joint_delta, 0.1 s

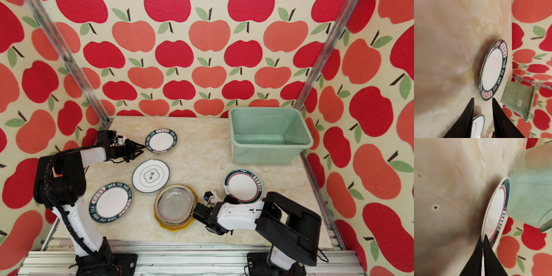R joints 61 97 39 -38 54 7, 223 -178 28, 68 -45 -58, 49 -32 81, 4. L joints 11 118 71 -6 42 -48, 487 277 46, 56 -58 -59, 42 -42 80, 30. Camera -54 -55 793, 63 0 -77, 0 -100 0

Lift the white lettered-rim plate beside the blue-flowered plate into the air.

R508453550385518526496 L500500500500500500499
